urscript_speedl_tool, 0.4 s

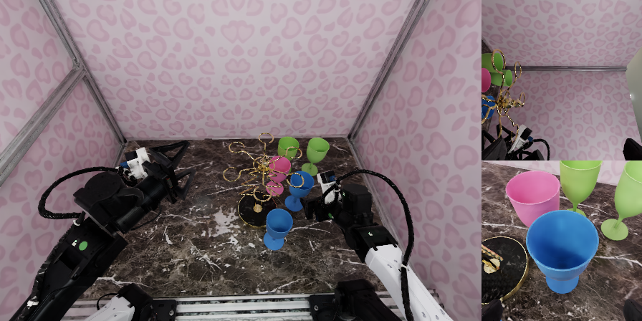R 250 672 402, -28 54 79, 94 0 33, 93. L -121 418 347, 59 0 81, 0 -100 0, 93. Camera 858, 0 77 64, 100 0 0

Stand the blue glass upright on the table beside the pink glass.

halt
